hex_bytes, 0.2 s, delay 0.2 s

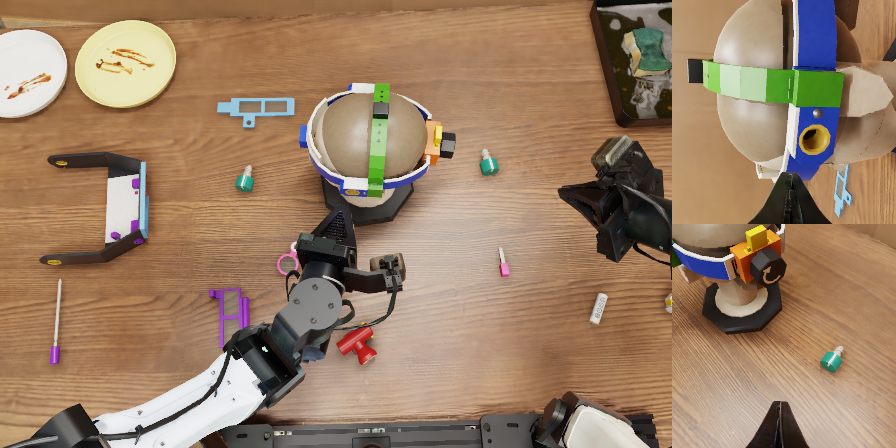R 276 670 268, -61 57 55, 68 1 73, 0. L -11 705 257, 25 18 95, 6 98 -20, 0. Camera 888, -3 94 33, 100 3 0

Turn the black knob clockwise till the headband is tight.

800800800800800800FFF7CA8738337C481582DFFF
